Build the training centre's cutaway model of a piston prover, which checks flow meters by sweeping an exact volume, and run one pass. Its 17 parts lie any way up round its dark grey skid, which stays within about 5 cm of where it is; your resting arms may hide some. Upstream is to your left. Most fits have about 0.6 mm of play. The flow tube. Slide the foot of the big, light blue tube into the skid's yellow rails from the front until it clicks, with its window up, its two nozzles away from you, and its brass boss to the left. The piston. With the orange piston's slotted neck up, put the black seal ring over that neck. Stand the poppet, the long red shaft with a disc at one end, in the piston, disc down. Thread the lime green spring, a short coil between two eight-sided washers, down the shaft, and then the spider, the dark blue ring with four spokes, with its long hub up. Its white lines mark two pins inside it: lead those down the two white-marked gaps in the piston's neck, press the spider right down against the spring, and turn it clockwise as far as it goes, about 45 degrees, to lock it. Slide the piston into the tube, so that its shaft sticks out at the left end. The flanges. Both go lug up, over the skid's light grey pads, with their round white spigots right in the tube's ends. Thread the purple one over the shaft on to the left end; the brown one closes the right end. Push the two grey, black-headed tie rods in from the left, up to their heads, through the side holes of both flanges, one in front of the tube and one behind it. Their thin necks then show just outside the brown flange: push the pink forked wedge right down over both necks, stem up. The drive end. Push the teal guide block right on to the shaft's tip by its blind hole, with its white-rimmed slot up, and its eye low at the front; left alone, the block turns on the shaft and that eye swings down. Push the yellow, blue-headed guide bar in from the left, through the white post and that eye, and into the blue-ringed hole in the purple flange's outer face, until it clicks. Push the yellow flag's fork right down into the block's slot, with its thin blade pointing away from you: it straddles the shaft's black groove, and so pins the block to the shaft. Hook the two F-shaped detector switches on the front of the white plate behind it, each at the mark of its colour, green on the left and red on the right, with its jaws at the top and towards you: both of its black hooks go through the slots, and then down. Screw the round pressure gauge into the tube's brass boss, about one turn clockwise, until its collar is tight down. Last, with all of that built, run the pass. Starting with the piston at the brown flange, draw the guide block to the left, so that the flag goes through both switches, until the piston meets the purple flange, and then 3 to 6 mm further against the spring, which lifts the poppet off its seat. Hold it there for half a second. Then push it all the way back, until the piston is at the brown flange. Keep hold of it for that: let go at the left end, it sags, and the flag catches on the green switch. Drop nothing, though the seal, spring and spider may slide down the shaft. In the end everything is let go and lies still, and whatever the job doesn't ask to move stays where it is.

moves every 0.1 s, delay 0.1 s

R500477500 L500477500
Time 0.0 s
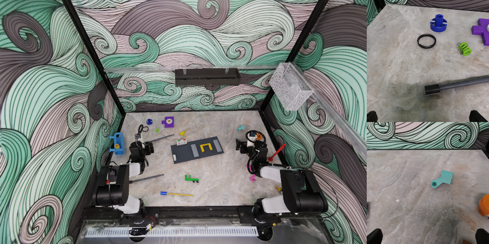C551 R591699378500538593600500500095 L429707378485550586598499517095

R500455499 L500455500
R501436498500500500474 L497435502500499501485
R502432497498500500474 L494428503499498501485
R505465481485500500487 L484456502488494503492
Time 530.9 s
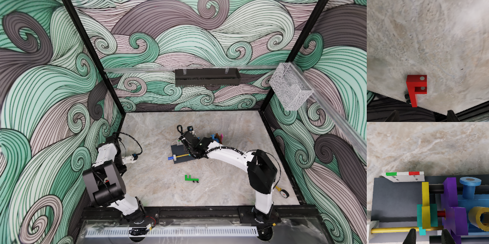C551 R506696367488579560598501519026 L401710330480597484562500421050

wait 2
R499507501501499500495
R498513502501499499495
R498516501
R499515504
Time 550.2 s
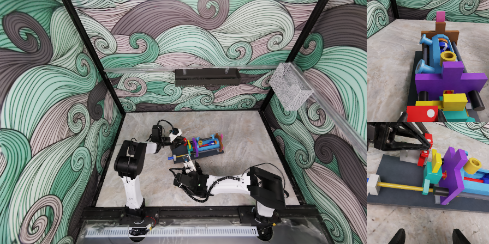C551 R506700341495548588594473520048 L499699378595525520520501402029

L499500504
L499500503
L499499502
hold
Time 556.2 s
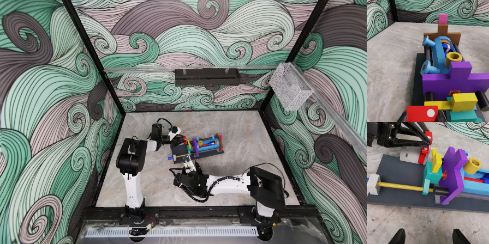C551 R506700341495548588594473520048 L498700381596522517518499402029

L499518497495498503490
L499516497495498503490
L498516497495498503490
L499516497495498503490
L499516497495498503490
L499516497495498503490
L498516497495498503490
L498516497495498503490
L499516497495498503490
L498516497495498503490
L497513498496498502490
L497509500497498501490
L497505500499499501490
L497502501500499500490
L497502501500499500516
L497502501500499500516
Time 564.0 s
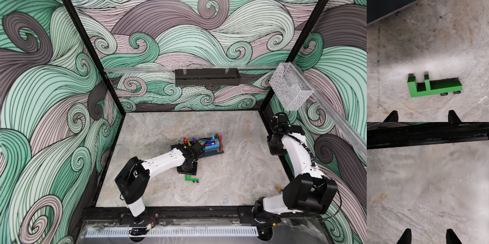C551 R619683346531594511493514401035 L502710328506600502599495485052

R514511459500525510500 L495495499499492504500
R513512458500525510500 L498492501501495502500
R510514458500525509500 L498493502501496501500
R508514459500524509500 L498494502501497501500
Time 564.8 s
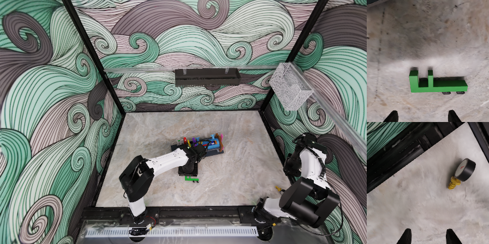C551 R632694321517599496441507420035 L502711326501600499600499493052

R500520467502523507500 L500498501
R499518472503520505500 L501498501
R498514478503517504500 L501498501
R497507488503511503500 L501498501
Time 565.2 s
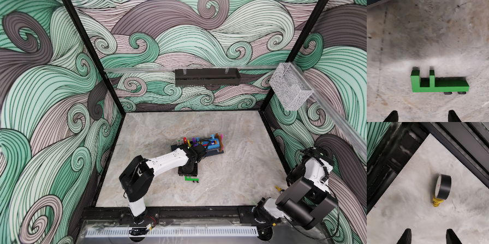C551 R633701309509599492423502436035 L501711326500600499600500493052

R497506491503509502500 L501498501
R496507492502507502500 L501498501
R495508490501508503500
R495506491501507502500
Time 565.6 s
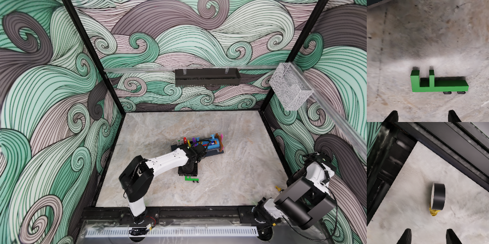C551 R634705306506600493417501444035 L501710327500600500600500493052

R496505492502506502500
R495505492501506502500
R495504493501506502500
R495504494501505502500
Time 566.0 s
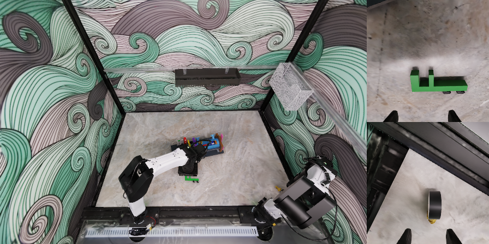C551 R634707304505600493414501449035 L501710327501600500600499493052

R495503495501504502500
R494501496501503502500
R494500498
R494499498
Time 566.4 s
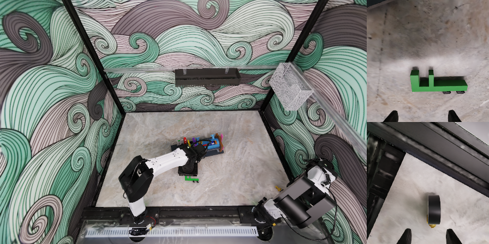C551 R634708303504600493413501451035 L501710327501600500600499493052

R494499498
R493499498
R494499498
R494499497
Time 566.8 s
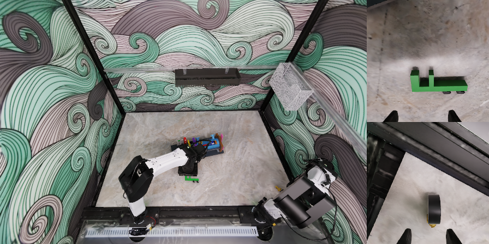C551 R634708303504600494412501452035 L501710327501600500600499493052

R496499498
R497500498
R498500499
hold
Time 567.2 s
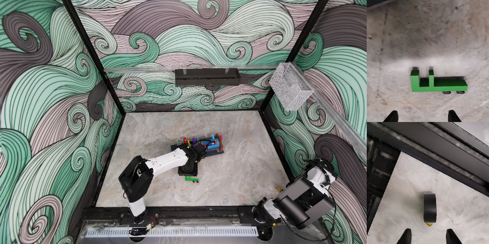C551 R633708302503600494412500452035 L501710327501600500600499493052

hold
hold
hold
L499511502
L498520504500499500500
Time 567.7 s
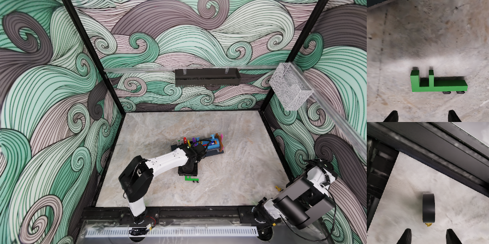C551 R633708302502600494412499453035 L502710327501600500600499493052

L496526504
L495529501
L497529500
L498528499498500503500
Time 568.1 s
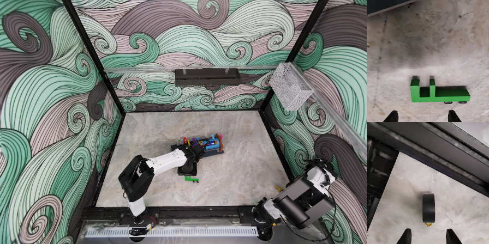C551 R633708302502600494412499453035 L501714329503600502600497495052

L497526498498500503500
L496524498498500503500
L495523497498500503500
L495523497498500503500
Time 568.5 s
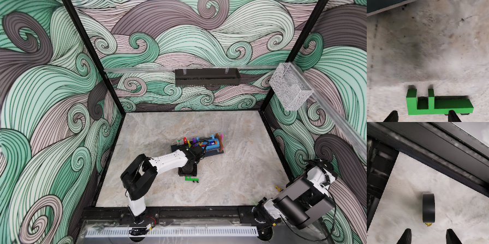C551 R633708302502600494412499453035 L502718329503600502600497495052

L495524496497500503500
L494522496497500504500
L494519496497500504500
L494516495497500504500
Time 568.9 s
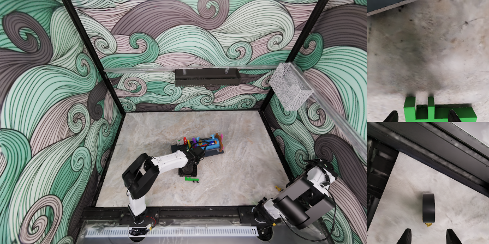C551 R633708302502600494412499453035 L502721330504600502600497495052

L494515494497500503500
L493515494497500504500
L494512495498500503500
L497507497
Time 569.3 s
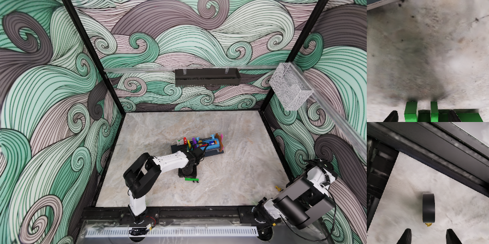C551 R633708302502600494412499453035 L501723329502600501600498495052

L499502499
hold
hold
L500500500500500500460
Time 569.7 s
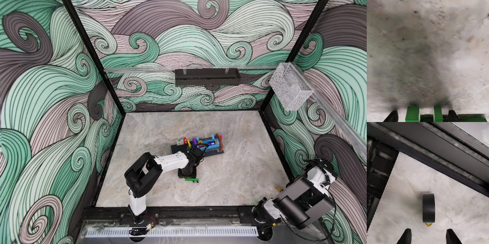C551 R633708302502600494412499453035 L501724328501600500600499495052

L500500499500500501460
L500500500500500501467
L500499500500500500469
L500499499500500500469
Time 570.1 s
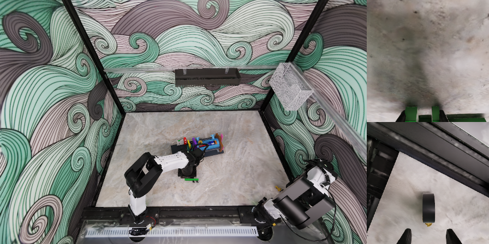C551 R633708302502600494412499453035 L501724328501600500600499495032

L500499499500500500469
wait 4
L499484500
L499469500
L500455503505506501490
L501444508511511499490
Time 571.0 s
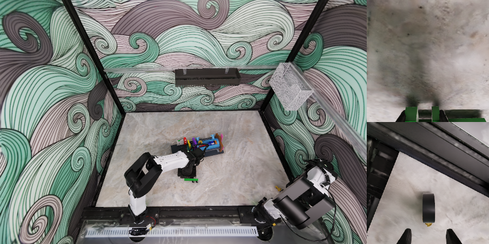C551 R633708302502600494412499453035 L500722328499600499600501495032

L499445511516516500490
L496451512518518501490
L495459514519520502490
L495462517520520502490
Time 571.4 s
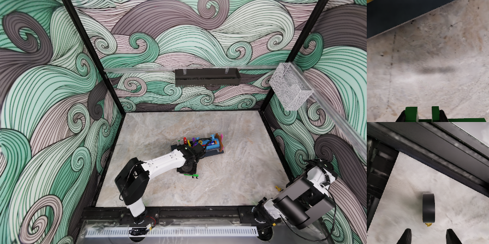C551 R633708302502600494412499453035 L500707331501599514598502482032

L496462519521521502490
L497463519521521501490
L498466519522521501490
L499469519522521501490
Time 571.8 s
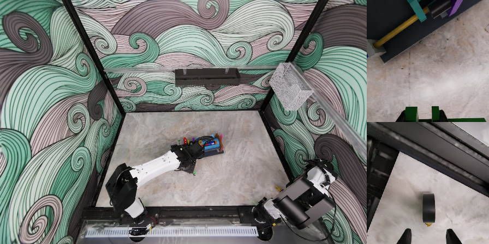C551 R633708302502600494412499453035 L498698335502595530593509465032

L500470521523521501490
L501470523523521500490
L503470524524521499490
L504469524524522499490
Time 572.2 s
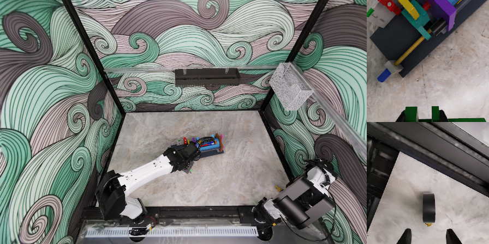C551 R633708302502600494412499453035 L496691338507589546584519449032

L505470525525521498490
L506470526525521498490
L507470526525521497490
L508469526526521497490
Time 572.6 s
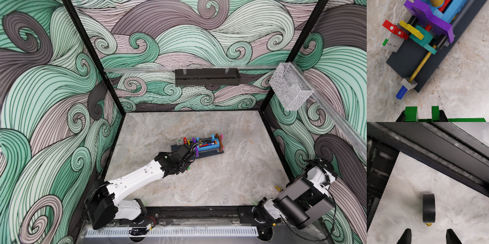C551 R633708302502600494412499453035 L494687342516580558572531438032

L509470526526522496490
L511470524526523495490
L513470523526524495490
L514469522527524494490
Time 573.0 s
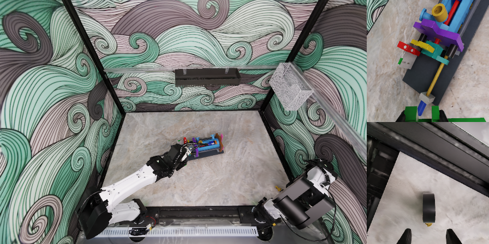C551 R633708302502600494412499453035 L492685348525569568558545433032

L515469522527525494490
L516468521528525493490
L516468520528526493490
L517467519529527493490
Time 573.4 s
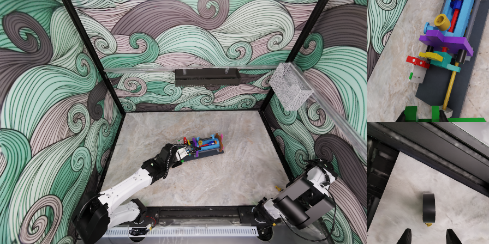C551 R633708302502600494412499453035 L490686353537558572545557431032

L516467518530527493490
L517468517531528493490
L516473515531528494490
L515475514531528495490
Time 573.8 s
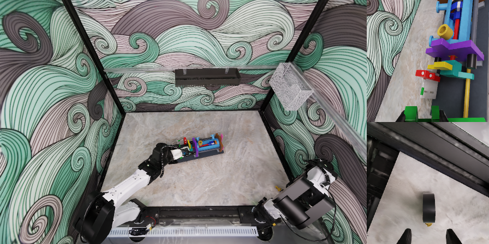C551 R633708302502600494412499453035 L490686358552545572532569435032

L515475513531528495490
L515474512532528495490
L513476510533528495490
L512478508534529495490
